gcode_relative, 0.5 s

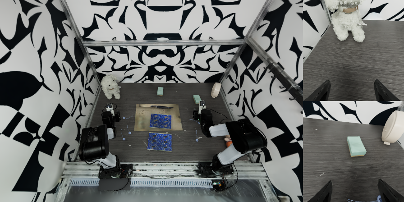R 388 -288 81, 89 -18 -42, -11 -98 17, 72. L 384 370 84, 89 15 -42, 14 -99 -5, 66. Camera -131 93 900, 60 -2 -80, -3 -100 0

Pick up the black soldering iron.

T1 G91 G1 X16.1 Y63.8 Z-2.5 A-0.8 B7.3 C19.9 S58.3
T2 G91 G1 X-2.9 Y-15.2 Z-9.9 A2.4 B8.2 C-19.2 S45.2
